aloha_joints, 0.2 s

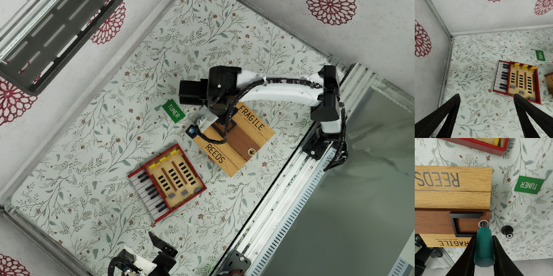R joints 31 119 114 -87 -1 -50, 333 -100 156, 0 -1 -100, 99 -15 0, 24. L joints 14 50 49 -41 14 13, 270 330 227, 76 -7 -64, -10 -100 -1, 89. Camera 219 106 985, 11 -15 -98, -81 -59 0
[0.249, 0.869, 0.847, -0.714, 0.252, 0.227, 0.96, 0.535, 2.071, 1.983, -1.522, -0.017, -0.879, 0.25]

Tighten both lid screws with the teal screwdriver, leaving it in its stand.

[0.249, 0.869, 0.847, -0.714, 0.252, 0.227, 0.96, 0.537, 2.064, 1.952, -1.498, -0.017, -0.886, 0.14]
